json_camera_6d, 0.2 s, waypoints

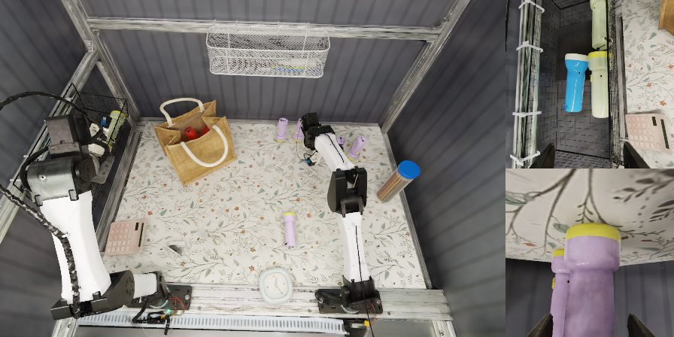R 346 -91 1104, 73 5 69, -43 -74 51, 57. L -412 -21 670, -48 -10 87, 81 34 48, 53. Camera 968, 0 -53 -85
{"right": {"position": [0.346, -0.091, 1.104], "rotation": [-0.537, 0.666, 0.518, -0.431, -0.744, 0.510], "gripper": 0.057}, "left": {"position": [-0.412, -0.021, 0.670], "rotation": [0.348, -0.934, 0.081, 0.807, 0.343, 0.481], "gripper": 0.053}}

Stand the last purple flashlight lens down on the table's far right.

{"right": {"position": [0.334, -0.099, 1.084], "rotation": [-0.548, 0.650, 0.527, -0.430, -0.759, 0.489], "gripper": 0.058}, "left": {"position": [-0.412, -0.020, 0.670], "rotation": [0.347, -0.934, 0.082, 0.807, 0.342, 0.481], "gripper": 0.053}}
